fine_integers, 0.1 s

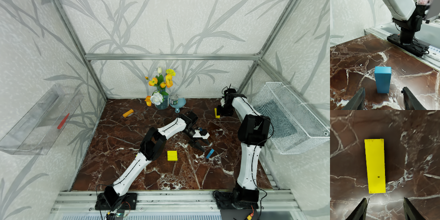R 526 -372 47, 24 -7 -97, -18 -98 3, 55. L 256 -182 89, -66 -70 -28, -73 68 3, 55. Camera -49 58 796, 64 0 -77, 0 -100 0
52649,-37215,4729,30545,-2662,3888,5540,25621,-18200,8883,7722,-17203,5475,5524

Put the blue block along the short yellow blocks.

52865,-36358,4656,30849,-2343,4068,5496,25621,-18732,8885,7343,-16890,5713,5596
